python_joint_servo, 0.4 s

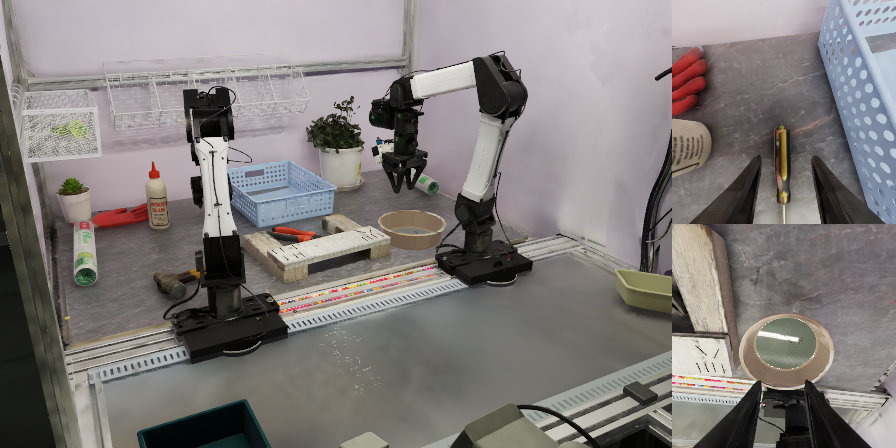R joints 19 80 64 -74 1 8, 215 -231 138, 0 0 -100, 17 -99 0, 45. L joints -14 123 84 -12 -5 -6, 534 191 58, 63 -7 -77, -10 -99 0, 54. Camera -931 530 587, 83 -41 -38, -44 -90 0
right.servo_j([0.326, 1.397, 1.117, -1.292, 0.010, 0.146])
right.gripper.move(0.045)
left.servo_j([-0.238, 2.139, 1.473, -0.203, -0.094, -0.105])
left.gripper.move(0.054)

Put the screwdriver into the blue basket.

left.servo_j([-0.238, 2.139, 1.468, -0.203, -0.094, -0.105])
